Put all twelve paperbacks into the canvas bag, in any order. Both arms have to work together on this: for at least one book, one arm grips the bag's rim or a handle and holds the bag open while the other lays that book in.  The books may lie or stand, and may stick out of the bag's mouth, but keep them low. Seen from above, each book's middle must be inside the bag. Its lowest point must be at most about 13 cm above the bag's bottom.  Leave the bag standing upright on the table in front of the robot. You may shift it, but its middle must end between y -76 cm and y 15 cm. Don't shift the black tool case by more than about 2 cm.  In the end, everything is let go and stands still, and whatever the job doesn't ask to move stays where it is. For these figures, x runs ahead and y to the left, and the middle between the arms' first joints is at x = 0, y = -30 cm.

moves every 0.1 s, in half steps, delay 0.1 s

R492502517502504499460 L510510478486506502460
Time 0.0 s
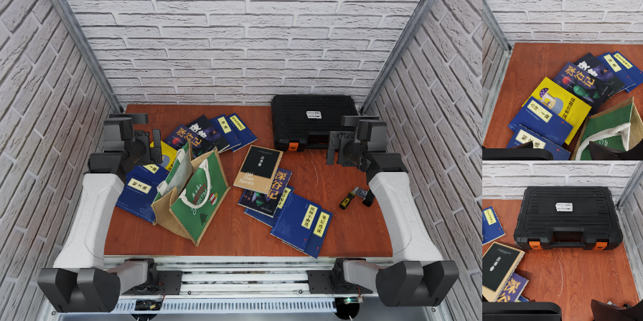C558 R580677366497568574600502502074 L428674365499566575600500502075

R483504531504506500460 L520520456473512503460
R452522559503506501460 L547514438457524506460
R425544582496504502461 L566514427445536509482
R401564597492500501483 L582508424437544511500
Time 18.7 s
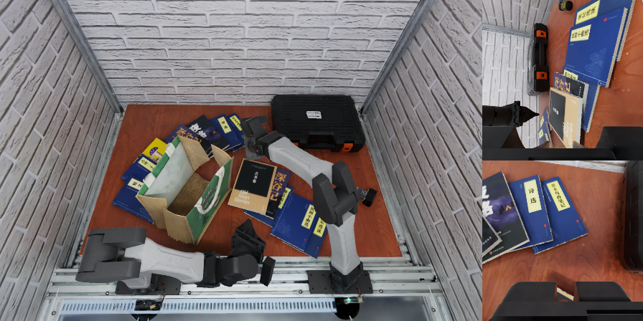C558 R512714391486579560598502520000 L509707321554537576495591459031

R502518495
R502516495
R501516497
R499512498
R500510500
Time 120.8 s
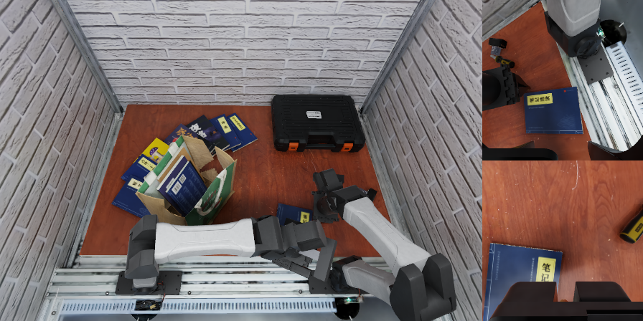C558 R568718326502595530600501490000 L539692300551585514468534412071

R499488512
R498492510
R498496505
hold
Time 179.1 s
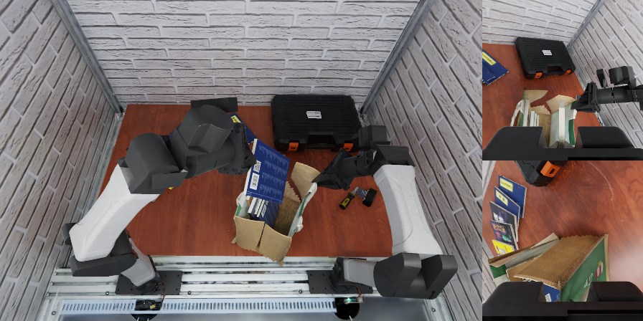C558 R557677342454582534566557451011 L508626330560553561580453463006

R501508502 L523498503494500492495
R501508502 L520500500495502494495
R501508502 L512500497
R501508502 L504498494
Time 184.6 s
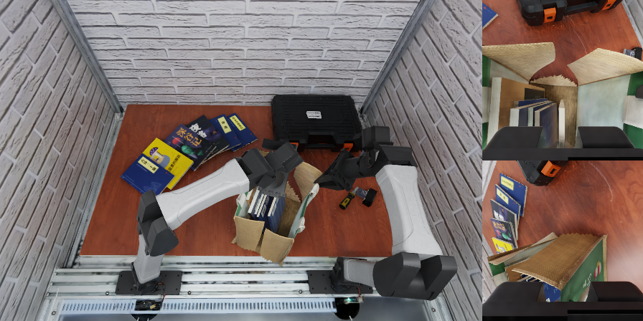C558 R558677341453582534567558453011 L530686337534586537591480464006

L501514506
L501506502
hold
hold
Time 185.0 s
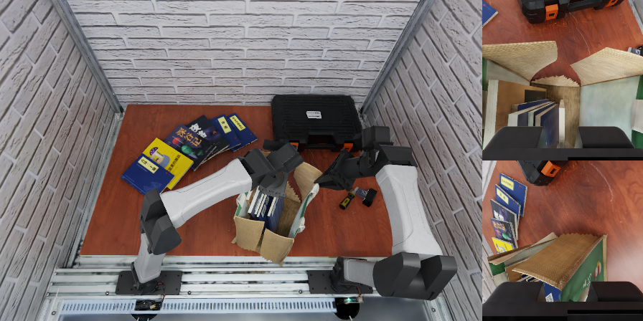C558 R558677341453582534567558453011 L530688338533587537591481464006

hold
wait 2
L499498498500500500514
L500498500500500500513
L493496499501500502513
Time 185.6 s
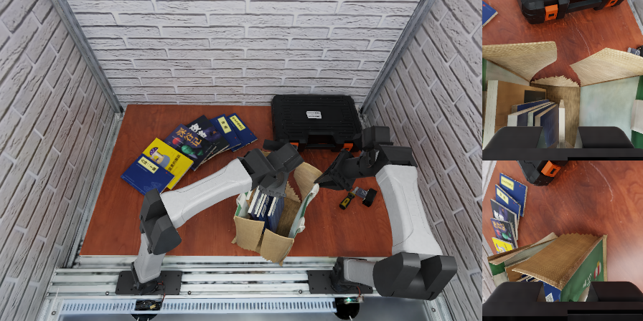C558 R558677341453582534567558453011 L530688338533587537591481464020

L485492500
L479488498498500505500
L474482496496500506500
L465458491496498506500
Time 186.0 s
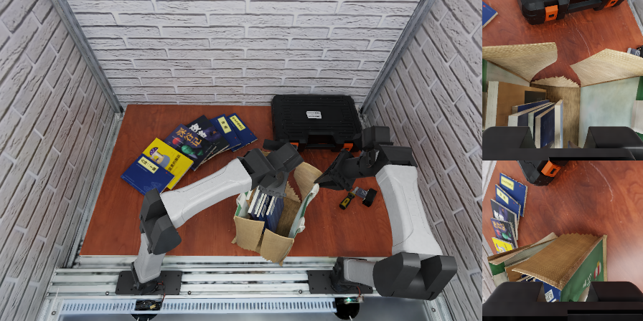C558 R558677341453582534567558453011 L529688338532587537591481464018

L464434488
L463400481503500501500
L461384476506500499500
L430396485514502511500
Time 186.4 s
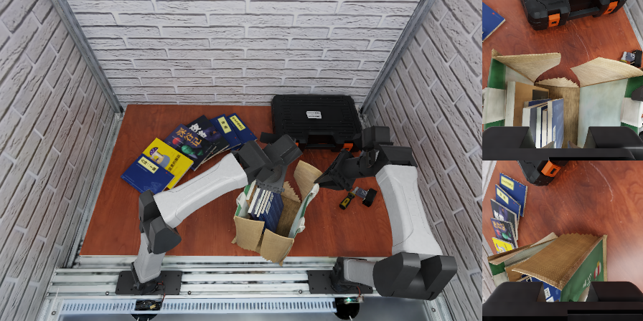C558 R558677341453582534567558453011 L526672338536584540591479464018

L402416496520502524500
L355452514524502544500
L323464526527502556500
L300466537531500559500
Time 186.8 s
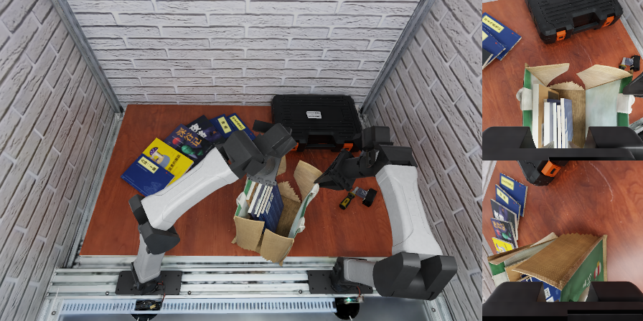C558 R558677341453582534567558453011 L510665341523584549592497461018

L291470543532498562500
L304476541531498560500
L320480543532498558500
L350500541532498552514
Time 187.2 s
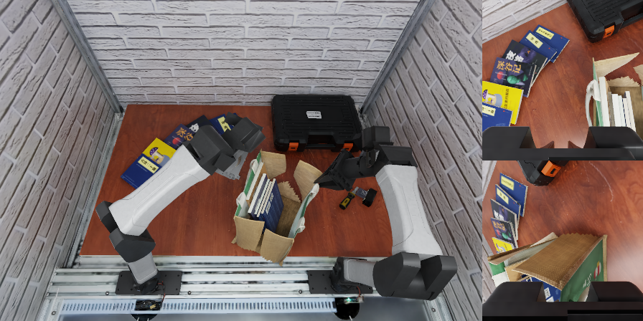C558 R558677341453582534567558453011 L484663347502581559590524464018

L378514541533496544514
L404536540533498540507
L420548542534498537500
L425558542536496537500
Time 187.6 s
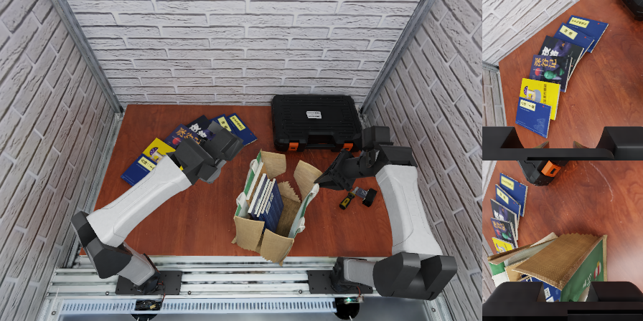C558 R558677341453582534567558453011 L464675351481571567580552469032

L424558545538496536500
L422558546540496537500
L422556546540496537500
L426552544540496535500
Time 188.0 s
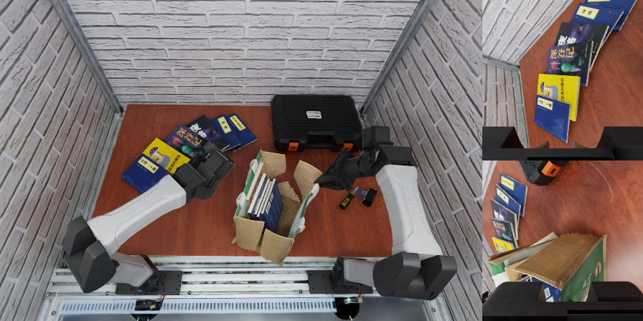C558 R558677341453582534567558453011 L450692354466558574566571475032

L429548543539496533500
L436540539537496529500
L442534537536496526500
L455532536531498521500
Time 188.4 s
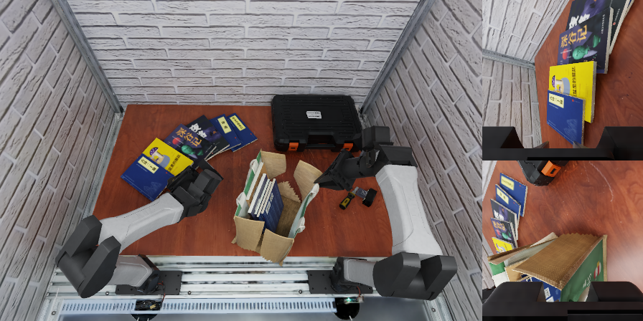C558 R558677341453582534567558453011 L439704356457545579554583482032

L461538535527498516500
L470554531516498512500
L474562529510498509500
L480554518503498507500
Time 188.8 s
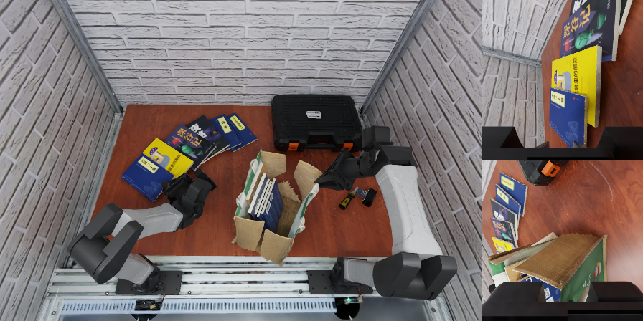C558 R558677341453582534567558453011 L432718359452537579544588486032

L482544508497498508500
L494520505
L498506505
hold
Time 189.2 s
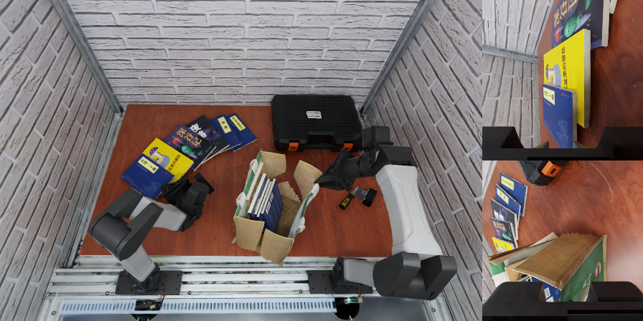C558 R558677341453582534567558453011 L430722359450536579543589486032

hold
hold
L497502499
L499504498
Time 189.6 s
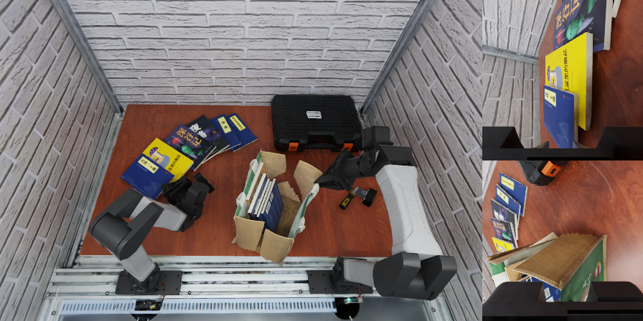C558 R558677341453582534567558453011 L430722360450536579542589486032

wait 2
L497506499
L495512502
L493514503
L494516505
L497512508
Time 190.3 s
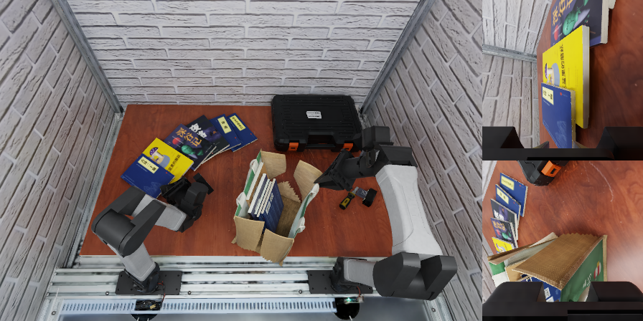C558 R558677341453582534567558453011 L428725359449537578541590484032

L498510510
L501510508
L503512507
L505514506
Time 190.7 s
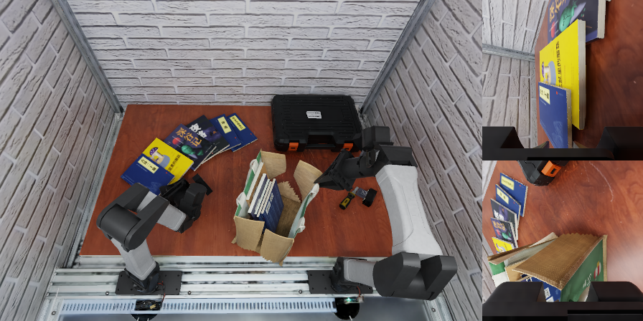C558 R558677341453582534567558453011 L428727360449537578541590484032

L505514506
L504514505
L504514505
L500500500500500500500
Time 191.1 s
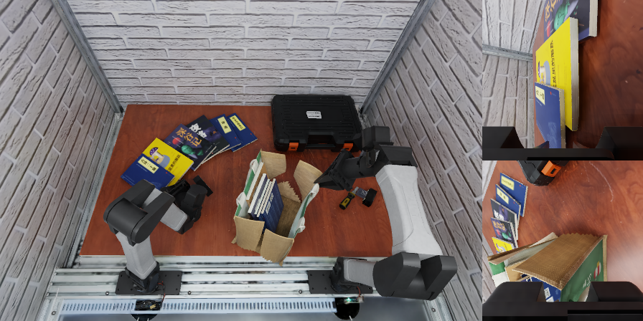C558 R558677341453582534567558453011 L428729360449536578541590485032

L500500500500500500500
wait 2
L498500505499502498500
L495500513501504497500
L488500518
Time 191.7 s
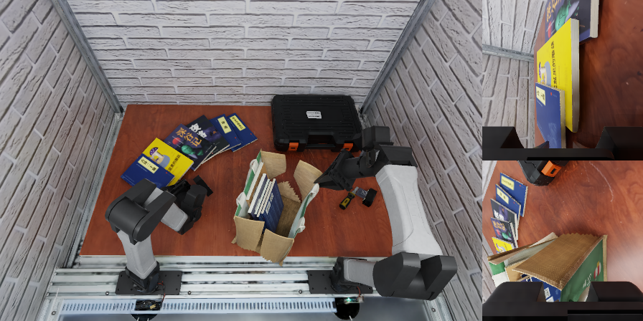C558 R558677341453582534567558453011 L427728361450536579541590485032

L482500519
L484500518
L485502515500502500500
L488502512
